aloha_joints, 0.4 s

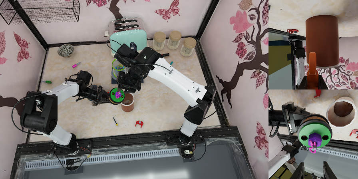R joints 51 99 109 -82 -20 62, 194 7 274, -7 45 -89, -19 -88 -43, 32. L joints -15 96 50 -39 66 -95, 219 79 116, -22 -88 -42, 97 -25 3, 14. Camera -133 -28 915, 45 -3 -89, -8 -100 -1
[-0.261, 1.670, 0.873, -0.673, 1.155, -1.656, 0.15, 0.887, 1.729, 1.898, -1.425, -0.355, 1.088, 0.33]

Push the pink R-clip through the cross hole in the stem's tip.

[-0.325, 1.475, 0.833, -0.534, 1.019, -1.584, 0.00, 0.838, 1.565, 1.671, -1.244, -0.382, 0.916, 0.34]
